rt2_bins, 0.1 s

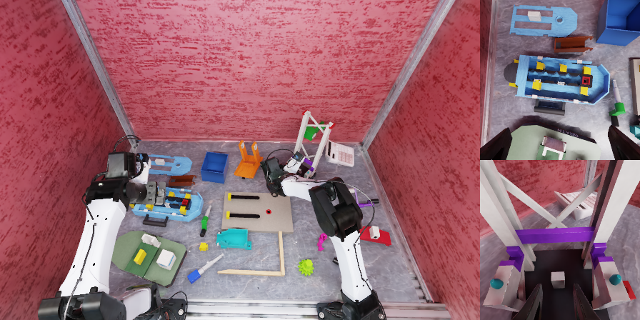R 517 -197 72, 68 -61 -41, -68 -73 -2, 31. L 298 334 229, 53 0 -85, 1 -100 0, 97. Camera -122 37 898, 65 1 -76, 2 -100 1

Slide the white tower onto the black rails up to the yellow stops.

0 130 127 127 128 128 129 175 128 128 128 128 128 128 0
